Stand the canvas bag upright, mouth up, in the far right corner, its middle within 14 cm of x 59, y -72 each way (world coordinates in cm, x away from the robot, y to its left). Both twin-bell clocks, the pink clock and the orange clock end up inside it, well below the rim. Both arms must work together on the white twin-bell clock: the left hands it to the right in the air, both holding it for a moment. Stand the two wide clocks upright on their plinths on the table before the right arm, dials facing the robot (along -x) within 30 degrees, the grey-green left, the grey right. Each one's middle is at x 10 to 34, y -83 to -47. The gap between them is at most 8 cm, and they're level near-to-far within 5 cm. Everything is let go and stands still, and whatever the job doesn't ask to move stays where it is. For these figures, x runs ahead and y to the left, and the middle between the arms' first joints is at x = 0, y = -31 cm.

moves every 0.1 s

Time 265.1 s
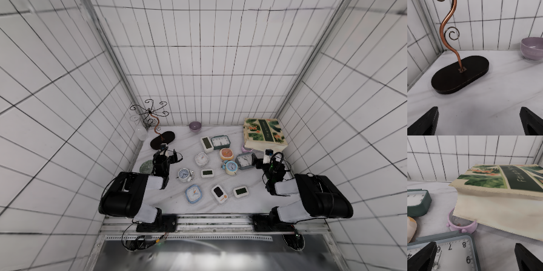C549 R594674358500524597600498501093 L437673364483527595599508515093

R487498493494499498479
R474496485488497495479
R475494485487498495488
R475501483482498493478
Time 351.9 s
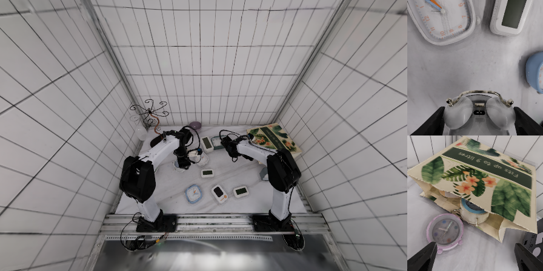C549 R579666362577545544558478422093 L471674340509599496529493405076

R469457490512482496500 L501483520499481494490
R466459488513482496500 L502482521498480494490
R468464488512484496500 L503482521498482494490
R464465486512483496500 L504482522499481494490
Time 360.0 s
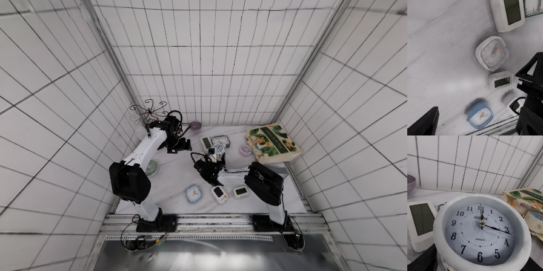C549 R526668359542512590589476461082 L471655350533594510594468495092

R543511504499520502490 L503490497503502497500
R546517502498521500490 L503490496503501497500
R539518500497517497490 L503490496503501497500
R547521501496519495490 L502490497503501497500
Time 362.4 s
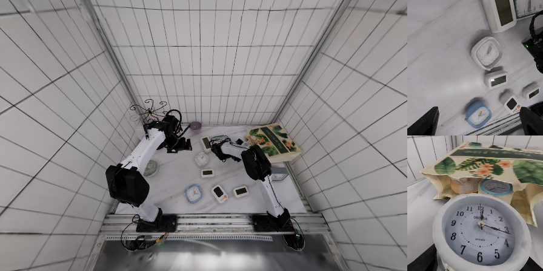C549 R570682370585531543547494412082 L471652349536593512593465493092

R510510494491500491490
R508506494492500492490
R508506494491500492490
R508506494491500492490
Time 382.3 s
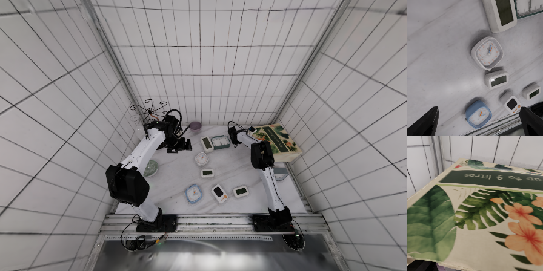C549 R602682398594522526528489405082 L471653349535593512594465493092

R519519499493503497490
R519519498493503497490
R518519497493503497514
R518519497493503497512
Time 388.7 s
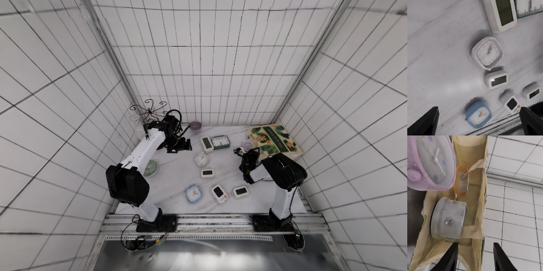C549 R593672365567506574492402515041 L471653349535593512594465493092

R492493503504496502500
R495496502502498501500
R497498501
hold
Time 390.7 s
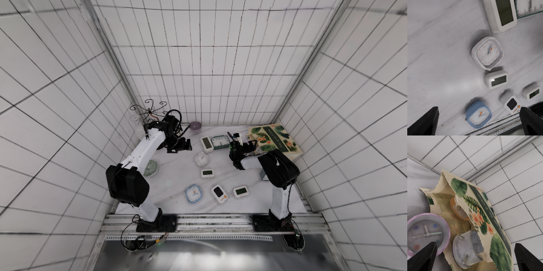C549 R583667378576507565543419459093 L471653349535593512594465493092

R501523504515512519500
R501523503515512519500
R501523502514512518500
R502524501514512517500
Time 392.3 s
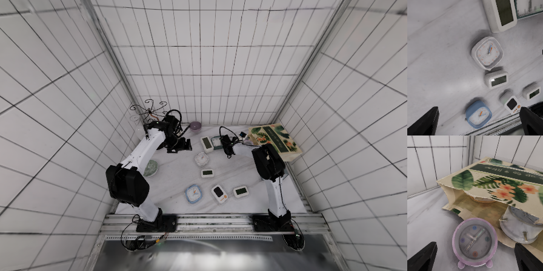C549 R579678385581525553557487419093 L471653349535593512594465493092

R506522497496502497500
R507520497496502497500
R507518496496502497500
R507516496496502497500
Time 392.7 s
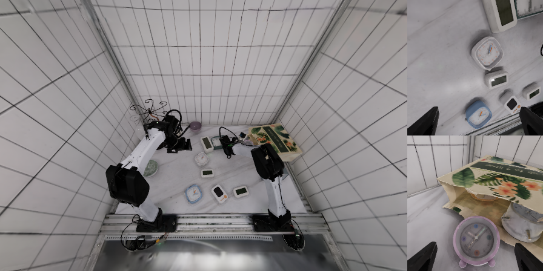C549 R579680385581525553557487419093 L471653349535593512594465493092

R507516496496502496500
R507516496495502496500
R507516495495502496500
R506513495496502496500
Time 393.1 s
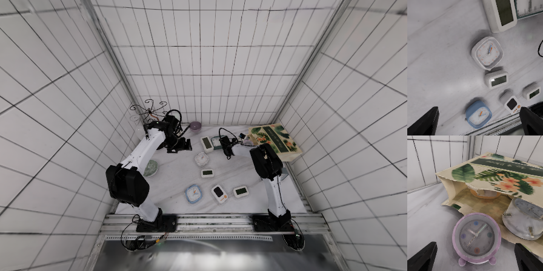C549 R579683385581526552557485419093 L471653349535593512594465493092

R504506496497502497500
R503500498
R503497499
R501495501
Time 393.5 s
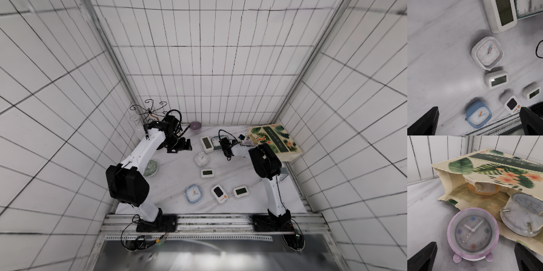C549 R580685383582526551556482419093 L471653349535593512594465493092

R501495502
R501496502
R501498501
hold
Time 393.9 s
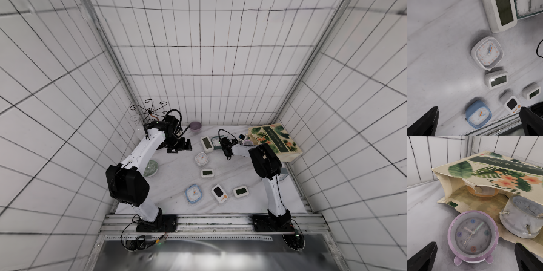C549 R580684384582525551555483419093 L471653349535593512594465493092

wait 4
R501504501
R503507502
R505510503
R506512503
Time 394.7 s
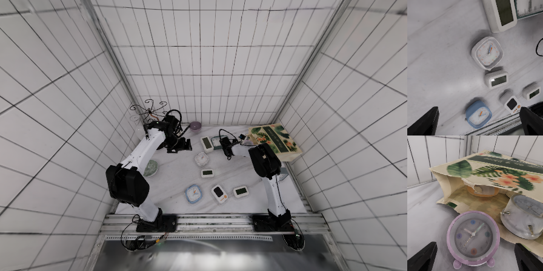C549 R581685385583525550555484418093 L471653349535593512594465493092

R505513502
R505514501
R504515501
R505515501
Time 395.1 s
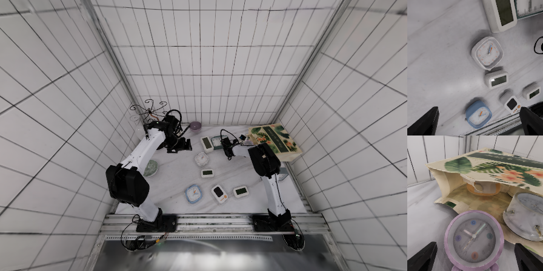C549 R583688386583524550554484417093 L471653349535593512594465493092

R505516502
R505515502
R505514503
R505513503498498501500
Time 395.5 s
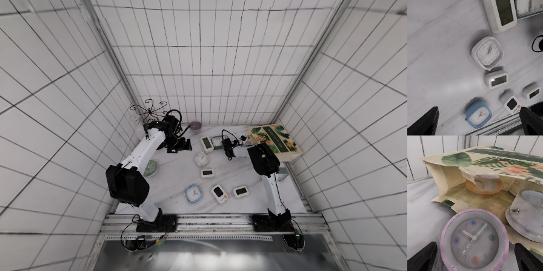C549 R585690387584523550554484417093 L471653349535593512594465493092

R506512503498497501500
R505512503498497501500
R504512504498497501500
R503512505498497502500
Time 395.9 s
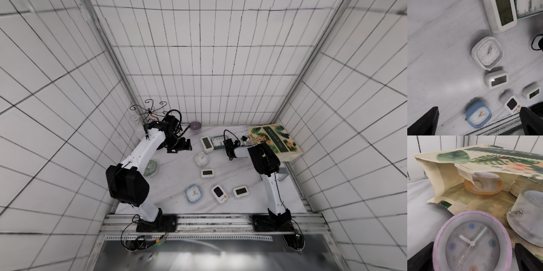C549 R587692387584522549553484417093 L471653349535593512594465493092

R501511503498497502500
R500510502497497502500
R498509501497497502500
R498509500497497502500
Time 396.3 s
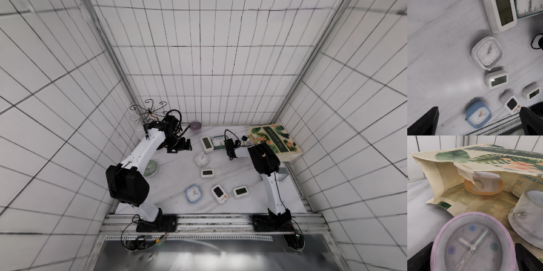C549 R588692388584522549553484417093 L471653349535593512594465493092

R498508500497497502500
R497508500497497502460
R498507500497497502460
R498505500498498501460
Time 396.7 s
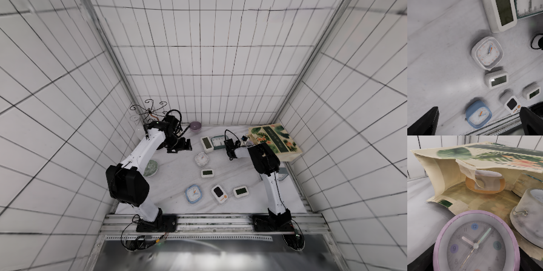C549 R588693388583523550554484417082 L471653349535593512594465493092

R499505499498498501460
R499505499498498501460
R499505499498499501490
R499505499497499501490
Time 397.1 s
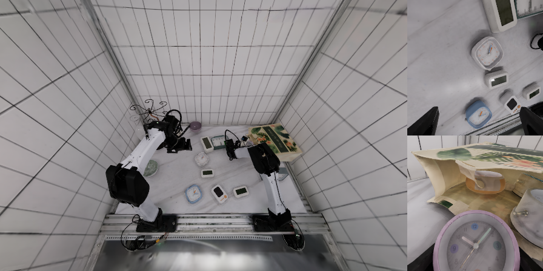C549 R588693388583522551554485417082 L471653349535593512594465493092

R499504499497499501490
R499504499497499501490
R499504499497499501490
R499504499497499501490
R499504499497499501490
R499504499497499501490
R498494502496504505490
R497485506495509510490
R502481510497515511490
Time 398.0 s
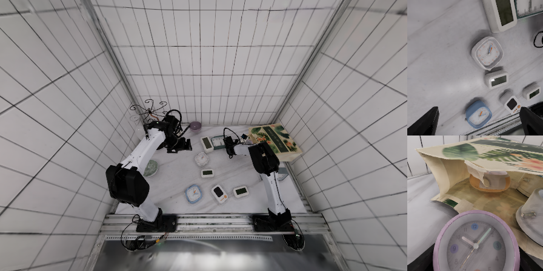C549 R586692392582531548554485417082 L471653349535593512594465493092

R512479507499521508490
R527484501499524502490
R536488497497525497490
R539490494497520494490
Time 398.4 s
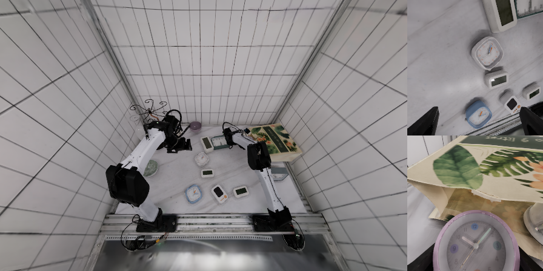C549 R590690399587539530537491407082 L471653349535593512594465493092

R538488493498515493490
R529490488496510493490
R526493494498507493490
R523495498499504494490
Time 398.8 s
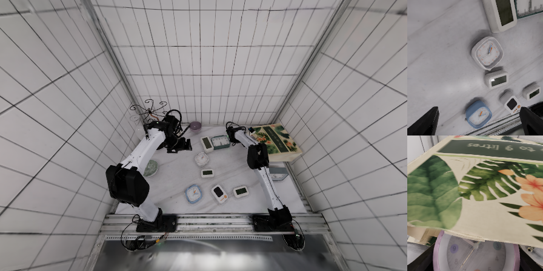C549 R598688397590538520527488404082 L471653349535593512594465493092

R523496499499503494490
R519496500500502495490
R519497501499503497490
R519497501499503498490
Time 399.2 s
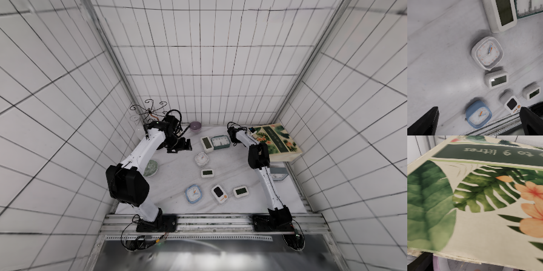C549 R601688397592535520525488404082 L471653349535593512594465493092

R520498501499503498490
R519498501499502497490
R516499502499501497490
R515499501498501497490
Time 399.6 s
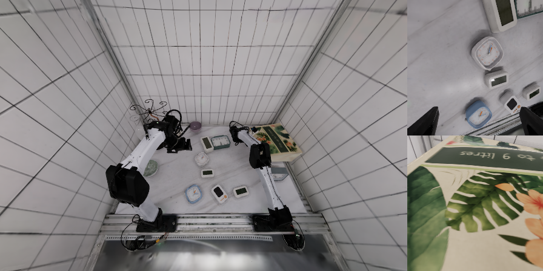C549 R604688398592534518523488403082 L471653349535593512594465493092

R514499500498501498490
R513500500
R511500499
R511500498498502499514
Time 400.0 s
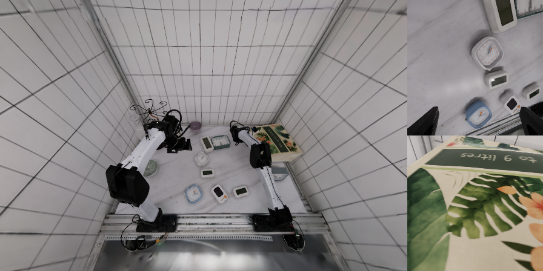C549 R605688399592534518524488403082 L471653349535593512594465493092

R510500498498502499512
R510499498498502499511
R507496500
R499493502501499497500
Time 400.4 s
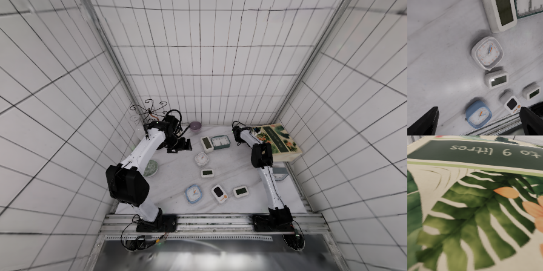C549 R609690397592537514521486403093 L471653349535593512594465493092

R496492503502499497500
R496491503502499497500
R498492503502499497500
R499493502502499497500
